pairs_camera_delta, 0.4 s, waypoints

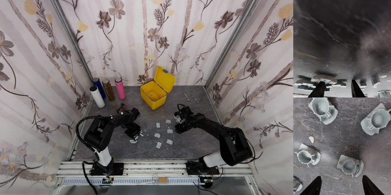R 256 244 910, -15 50 85, 89 -30 34, 65. L -80 294 897, 25 77 59, 69 -57 45, 41. Camera 897, 1 -63 -77

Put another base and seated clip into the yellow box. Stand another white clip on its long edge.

R: position x=+6 y=-13 z=+5 rotation rx=+1.3 ry=+15.4 rz=+13.7 grip=+1 | L: position x=+0 y=+0 z=+0 rotation rx=+0.1 ry=+0.0 rz=-0.1 grip=+1
